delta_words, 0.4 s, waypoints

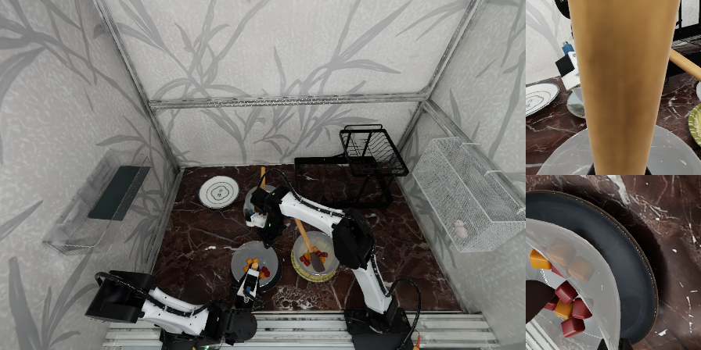R -17 813 373, -23 94 -26, 58 35 74, 6. L -59 752 263, 27 6 96, 95 17 -27, 17. Camera 904, -3 75 66, 100 4 0

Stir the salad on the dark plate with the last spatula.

R right 0 tipaway 0 close 5 L right 10 down 3 away 23 tipnear 4 ccw 8 tipright 18 close 17
